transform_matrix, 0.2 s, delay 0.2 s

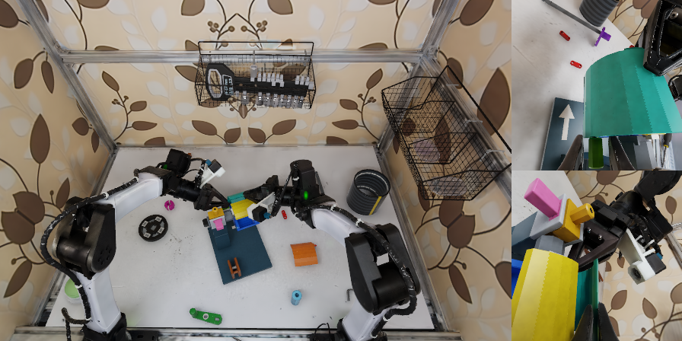R 364 -35 198, 24 93 -28, 46 15 87, 5. L 366 41 148, -4 -87 -50, -77 -29 57, 21. Camera -112 -78 901, 63 3 -78, 2 -100 -2
right matrix: -0.855 0.462 0.237 0.364 0.337 0.146 0.930 -0.035 0.395 0.875 -0.281 0.198; gripper: 0.005
left matrix: 0.633 -0.773 -0.043 0.366 -0.410 -0.287 -0.866 0.041 0.657 0.565 -0.499 0.148; gripper: 0.021

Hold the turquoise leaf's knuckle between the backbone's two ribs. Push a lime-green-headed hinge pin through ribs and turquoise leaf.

right matrix: -0.854 0.462 0.237 0.364 0.337 0.145 0.930 -0.035 0.396 0.875 -0.280 0.198; gripper: 0.000
left matrix: 0.652 -0.756 -0.059 0.365 -0.415 -0.291 -0.862 0.075 0.635 0.586 -0.504 0.165; gripper: 0.017
